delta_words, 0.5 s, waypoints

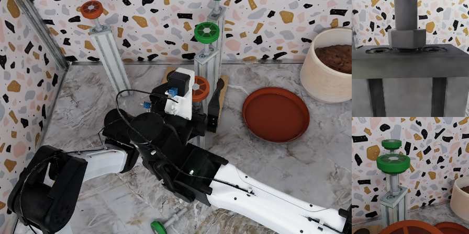R 3 477 356, 38 4 92, 92 -2 -38, 86. L 2 604 353, 99 -15 2, 2 1 -100, 61. Camera 853, -7 85 52, 100 8 0

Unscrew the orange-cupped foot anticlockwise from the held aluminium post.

R up 4 near 4 cw 3 tipleft 1 open 2 L right 0 close 41
